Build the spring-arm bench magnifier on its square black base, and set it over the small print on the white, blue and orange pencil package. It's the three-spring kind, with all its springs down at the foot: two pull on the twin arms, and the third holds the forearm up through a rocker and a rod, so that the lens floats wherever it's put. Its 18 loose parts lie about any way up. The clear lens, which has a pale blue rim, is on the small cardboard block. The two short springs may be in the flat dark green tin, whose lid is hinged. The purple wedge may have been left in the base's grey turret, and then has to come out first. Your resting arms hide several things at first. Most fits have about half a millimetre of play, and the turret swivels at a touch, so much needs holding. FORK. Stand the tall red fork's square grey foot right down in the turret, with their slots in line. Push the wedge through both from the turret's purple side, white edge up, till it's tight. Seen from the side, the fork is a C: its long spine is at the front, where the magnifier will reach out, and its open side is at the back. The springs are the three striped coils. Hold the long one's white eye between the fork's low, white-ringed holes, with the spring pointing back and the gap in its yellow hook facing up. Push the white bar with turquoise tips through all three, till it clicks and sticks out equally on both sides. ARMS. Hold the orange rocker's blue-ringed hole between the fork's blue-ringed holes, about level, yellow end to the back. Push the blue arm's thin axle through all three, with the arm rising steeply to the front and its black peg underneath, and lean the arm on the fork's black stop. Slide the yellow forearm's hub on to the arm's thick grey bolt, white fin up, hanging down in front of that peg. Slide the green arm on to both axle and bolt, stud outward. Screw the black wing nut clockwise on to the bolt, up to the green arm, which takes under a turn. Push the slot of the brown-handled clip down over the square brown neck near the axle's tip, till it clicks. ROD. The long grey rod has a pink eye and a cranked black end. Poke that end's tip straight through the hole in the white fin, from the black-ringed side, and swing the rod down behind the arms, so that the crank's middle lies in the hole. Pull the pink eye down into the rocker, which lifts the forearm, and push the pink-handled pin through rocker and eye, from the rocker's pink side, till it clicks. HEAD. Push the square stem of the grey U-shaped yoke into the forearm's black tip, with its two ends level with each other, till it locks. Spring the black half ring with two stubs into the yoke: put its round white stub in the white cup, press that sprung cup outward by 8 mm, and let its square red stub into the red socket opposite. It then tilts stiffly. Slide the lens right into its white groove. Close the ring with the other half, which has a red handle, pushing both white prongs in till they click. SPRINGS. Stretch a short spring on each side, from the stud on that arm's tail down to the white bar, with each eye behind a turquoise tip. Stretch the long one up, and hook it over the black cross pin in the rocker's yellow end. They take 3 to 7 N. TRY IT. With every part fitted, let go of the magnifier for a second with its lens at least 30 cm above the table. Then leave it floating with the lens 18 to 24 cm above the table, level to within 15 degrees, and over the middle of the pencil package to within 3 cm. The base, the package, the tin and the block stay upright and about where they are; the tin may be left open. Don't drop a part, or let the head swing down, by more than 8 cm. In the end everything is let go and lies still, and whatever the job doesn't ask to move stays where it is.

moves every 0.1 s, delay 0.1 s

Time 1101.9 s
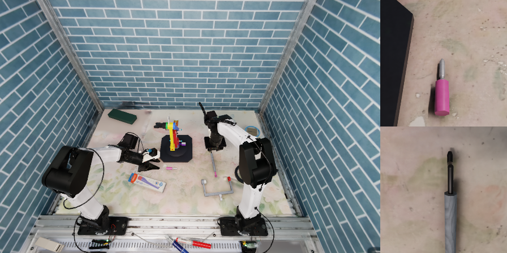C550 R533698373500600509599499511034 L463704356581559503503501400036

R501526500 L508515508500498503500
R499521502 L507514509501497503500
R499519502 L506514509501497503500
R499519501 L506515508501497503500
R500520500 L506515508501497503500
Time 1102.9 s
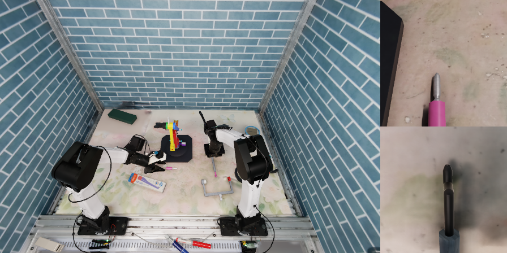C550 R534713373500600509600499510034 L469709356581559502502500400036

R501511496 L504513509501497503500
R500507497 L505514509501497503500
R500505497 L506515508501497503500
R501505496 L507514509501497503500
R501505496 L504512509501496503500
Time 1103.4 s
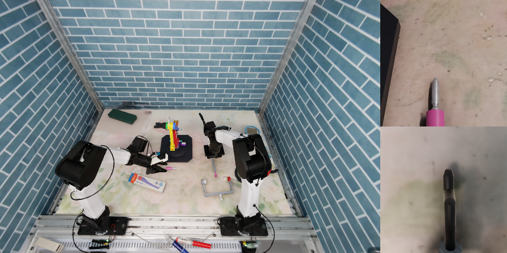C550 R534715373500600508600499510034 L472711356581559501502499400036

R501504497 L504512508501497503500
L504513507501497503500
L503514506501498504500
L502512506501497504500
L500510507501497503500
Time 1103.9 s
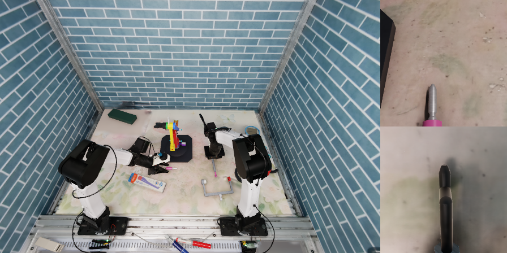C550 R535716372500600508600499510034 L473713355581559501501499400036

L500509508501497503500
L499509508501497503500
L499509508501497503500
L500507507501497502500
L500504506
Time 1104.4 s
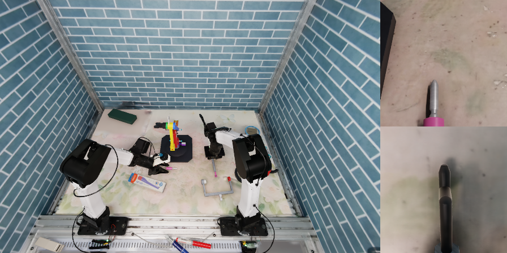C550 R535716372500600508600499510034 L473715356579561502503499400036

L501501504
L501500502
hold
hold
hold
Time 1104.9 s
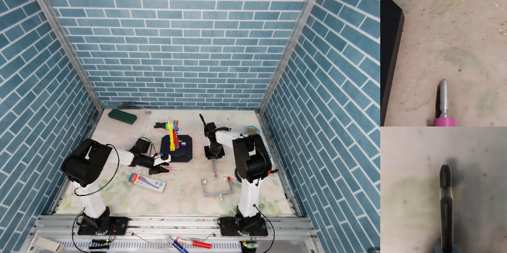C550 R535716372500600508600499510034 L473715357579561504505500400036

hold
R500500499499500500466 L500500500500501500469
R500500499500500500466 L500500500500501500469
R500500499499500500485 L500499500500501500485
R500500500500500500491 L500499500500500500494
R500500500500500500491 L500499500500500500495
